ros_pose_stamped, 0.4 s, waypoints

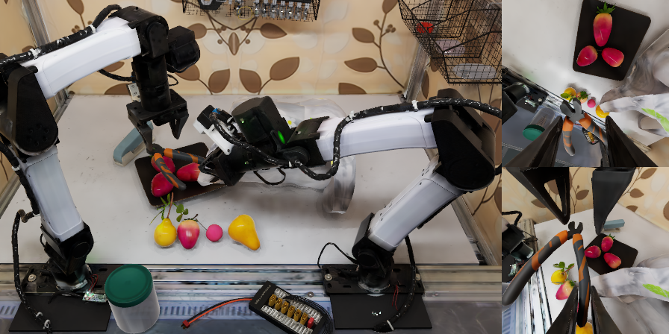R 160 34 184, 39 76 -51, 89 -46 -1, 15. L 204 128 218, 4 0 -100, 60 -80 2, 55. Camera -521 -55 756, 76 0 -65, 0 -100 0
right_pose: {position: {x: 0.1600, y: 0.0343, z: 0.1836}, orientation: {x: -0.744, y: -0.449, z: -0.422, w: 0.259}}
right_gripper: {position: 0.0147}
left_pose: {position: {x: 0.2036, y: 0.1279, z: 0.2180}, orientation: {x: 0.949, y: 0.315, z: 0.018, w: 0.004}}
left_gripper: {position: 0.0550}

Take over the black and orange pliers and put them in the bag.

right_pose: {position: {x: 0.1556, y: 0.0144, z: 0.1738}, orientation: {x: -0.765, y: -0.440, z: -0.408, w: 0.234}}
right_gripper: {position: 0.0000}
left_pose: {position: {x: 0.2482, y: 0.2416, z: 0.2224}, orientation: {x: 0.986, y: 0.147, z: 0.072, w: -0.011}}
left_gripper: {position: 0.0549}
